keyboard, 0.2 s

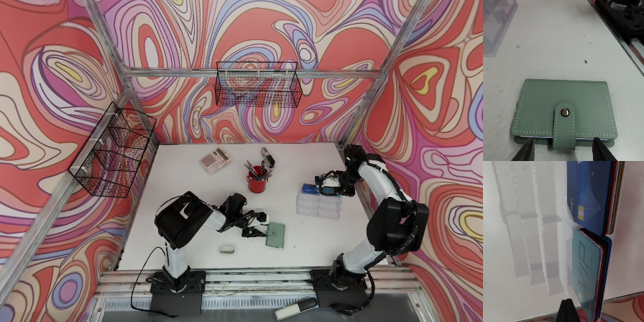R 422 750 445, 2 99 11, 16 -11 98, 0. L 103 848 311, 88 45 -15, -15 -2 -99, 43. Camera 888, 0 77 63, 100 -1 0

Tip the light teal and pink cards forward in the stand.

R> d1 r1 w8 k1 L> x1
